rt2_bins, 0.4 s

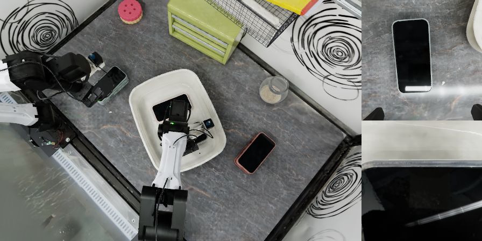R 312 -113 19, 21 -10 -97, -41 -91 1, 79. L 201 231 148, 33 0 -94, 1 -100 0, 94. Camera 187 -200 902, 18 17 -97, 68 -73 0

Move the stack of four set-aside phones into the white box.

0 129 129 130 129 127 128 0 128 128 128 128 128 128 1
